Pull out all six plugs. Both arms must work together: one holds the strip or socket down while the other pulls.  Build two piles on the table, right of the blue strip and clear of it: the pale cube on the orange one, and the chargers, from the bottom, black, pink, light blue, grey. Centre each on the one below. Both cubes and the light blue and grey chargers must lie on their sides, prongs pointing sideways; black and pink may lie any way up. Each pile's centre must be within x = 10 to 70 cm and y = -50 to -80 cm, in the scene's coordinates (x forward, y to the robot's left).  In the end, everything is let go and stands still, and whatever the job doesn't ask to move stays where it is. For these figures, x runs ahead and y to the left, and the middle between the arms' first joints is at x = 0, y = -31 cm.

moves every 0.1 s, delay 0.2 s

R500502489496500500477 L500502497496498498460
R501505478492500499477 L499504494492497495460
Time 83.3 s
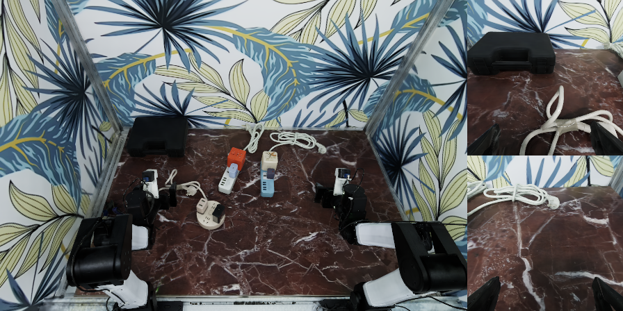C551 R589707384504543590600501494093 L438703378508529595600494493093

R494492464493498499488 L503498487489492487460
R487479456495496499500 L508490482487487479460
R462471462499487500500 L517490474486483470460
R443474470500480499500 L522496467483479463477
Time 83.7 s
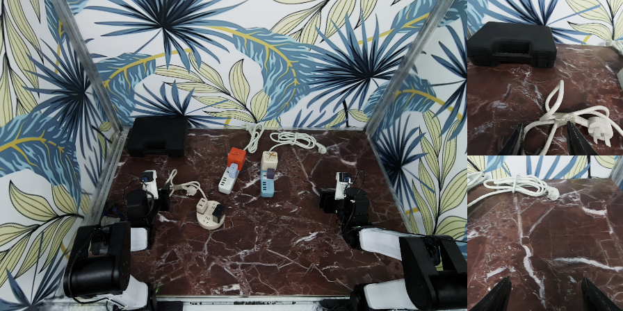C551 R587704375502546589600501497071 L440702375507536593599485498023

R426485477498474499500 L526503462481477459495
R420487482498472498500 L527508459480476457500
R417478487501471499500 L525510459481476457500
R414469492504470501500 L523512461482476458500
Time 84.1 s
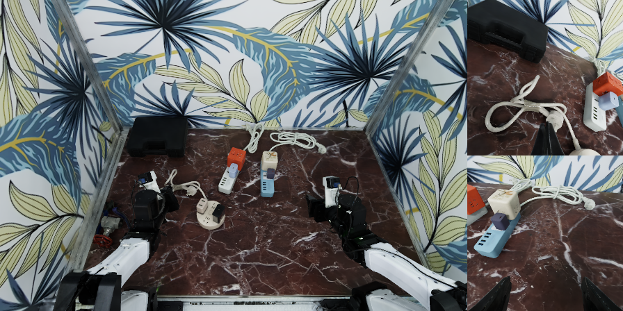C551 R564698365478546586597501524071 L452695365509542590586451514000

R412474491504469501500 L524516462482476457500
R410480488504468501500 L525519463482476457500
R409486486503467501500 L526519464483478458500
R408485486504466502500 L526516467485479460500
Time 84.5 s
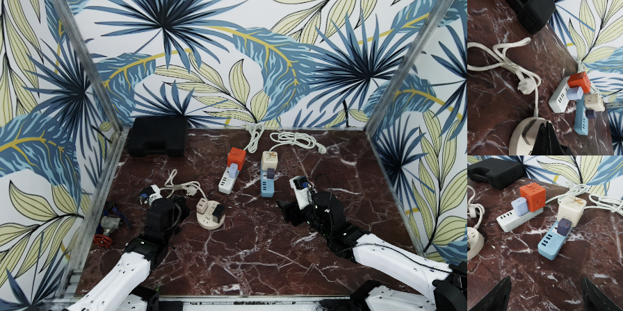C551 R535694359451547574584501554071 L465695354516549586555423534000

R407483488505467503500 L521517473489483468500
R407482487506467505500 L517519480491487475500
R421490490506473505500 L506521488494491486500
R436498493506479505500 L502516495498495494500
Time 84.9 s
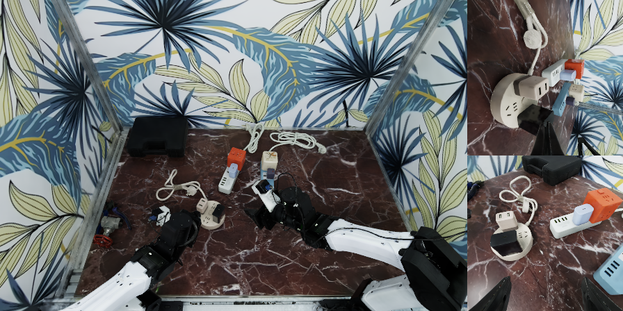C551 R510695354432549555564502577071 L476698344524553581525416548000

R459504497505488504500 L498508500500497498500
R474505499504493503500 L498504501
R484496501504496503500 L498500501
R488488503504497504500
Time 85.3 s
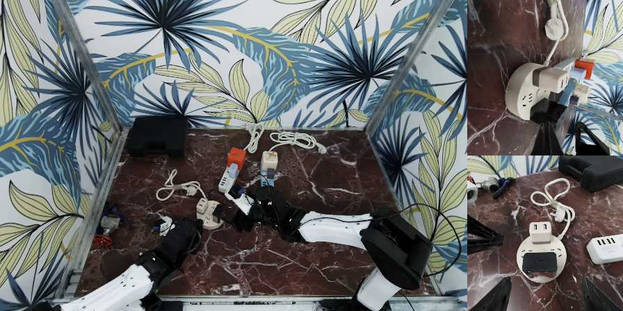C551 R492701350423550540548503588071 L477704341525556579518417553000

R489485503505497504500
R489485503504498504500 L498499501
R490486503504498504500 L498499501
R490486503504498504500 L498500501
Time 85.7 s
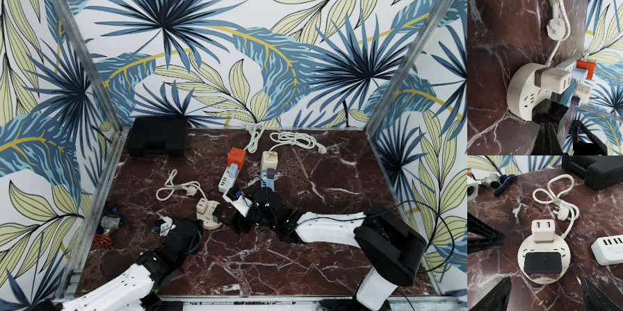C551 R492702350423549540547502588071 L477704341525556579518417553000

R492489503503498503500 L498500501
R495494501502499502500
R498499500
hold
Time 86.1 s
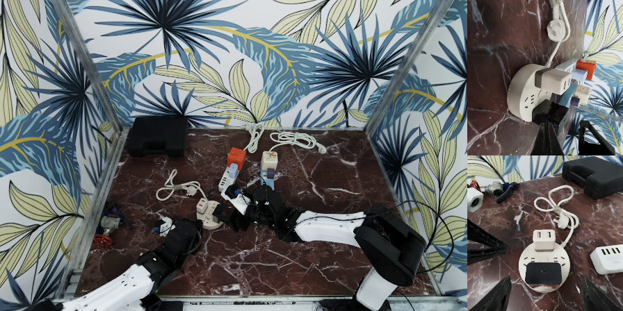C551 R489698351421545541546501589071 L477705342524556580517417553000

hold
R501502500
hold
hold
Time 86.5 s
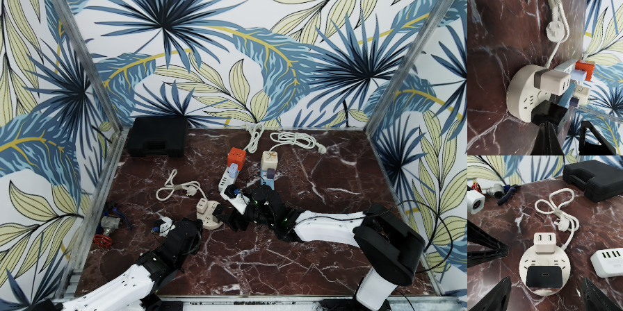C551 R489698351420545541546501589071 L477704342524555580517417553000

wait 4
R500505500 L501502502
R499509500500500501500 L503505504
R495518502500500502500 L506512508
R493525502499500503500 L509518512
R492528502 L510521515
R492525502 L512515517502502498500
R494515501500500503500 L510508516504502496500
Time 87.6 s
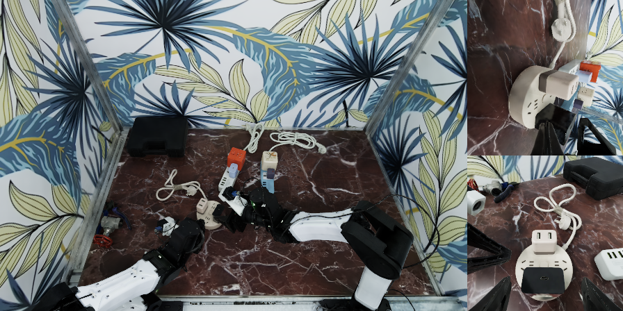C551 R487704352420544540545501589071 L478710343523558578518418555000

R495509501500500503500 L510503513505502496500
R496503500500500503500 L507504506503503498500
R497502500 L504507500500503500500
R498501499 L502508497499503501500
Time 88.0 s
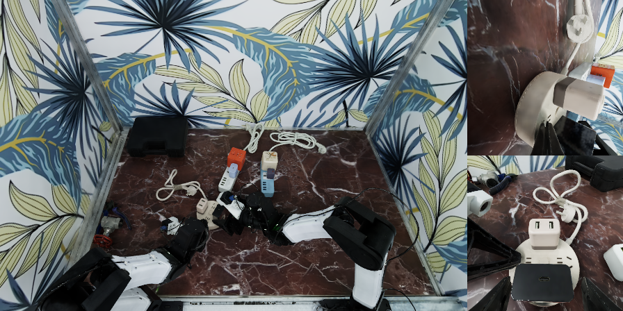C551 R486711352420544540545501589071 L480716347522558578517419555000

L500510495497503502500
L500510495497503502500
L500510495496503503500
L500509495496503503500
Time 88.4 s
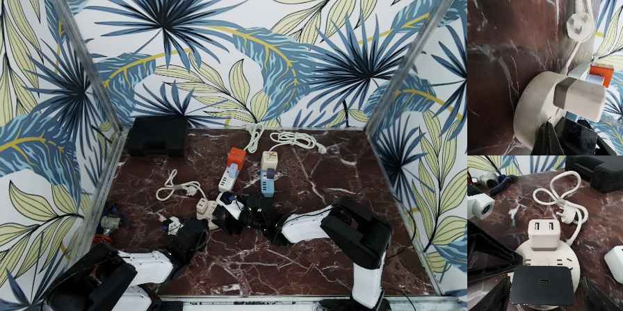C551 R485711353419543540545501589071 L480716347523557579517418554000

R500502499 L500510495496503503500
R501502499 L500510495496503503500
R501502499 L500510495496503503500
L500509495496503503500
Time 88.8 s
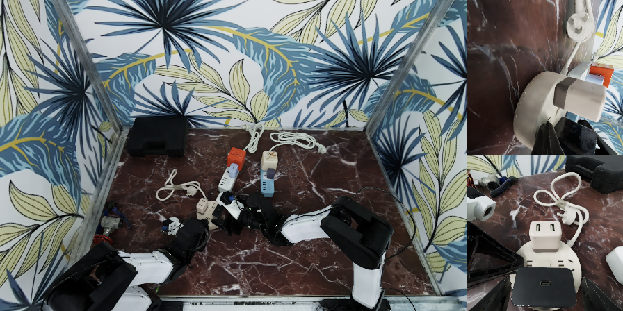C551 R485711352419542540545502589071 L480716347523557579517418554000

L499509495496502502500
L499509495496502502500
L499509495496501502500
L499509495496501502500
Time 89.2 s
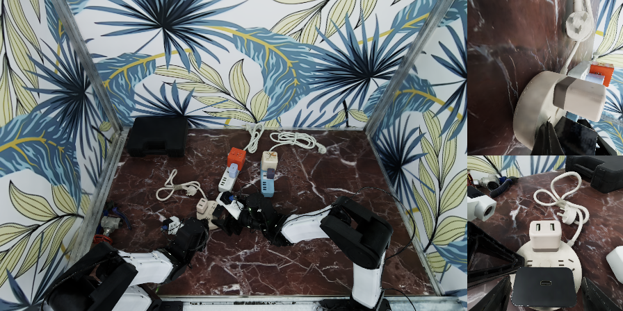C551 R485711352419543540545503589071 L480716347523557579518418554000

L499508495497501502500
L499507495497501502500
L499507495497501502500
L499507495497501502500
